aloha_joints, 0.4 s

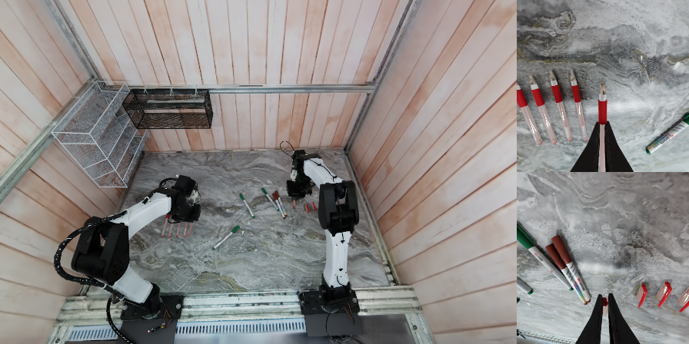R joints 7 122 98 -66 -7 7, 400 -231 50, -3 12 -99, -1 -99 -12, 9. L joints -17 94 61 -44 0 -12, 314 206 55, 20 -6 -98, -11 -99 4, 8. Camera -122 -56 889, 63 -2 -78, -3 -100 0
[-0.300, 1.647, 1.064, -0.776, 0.000, -0.204, 0.08, 0.127, 2.134, 1.712, -1.157, -0.117, 0.127, 0.09]

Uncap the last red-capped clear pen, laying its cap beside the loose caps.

[-0.300, 1.737, 0.985, -0.587, -0.072, -0.292, 0.00, 0.111, 2.191, 1.657, -1.098, -0.002, 0.122, 0.00]
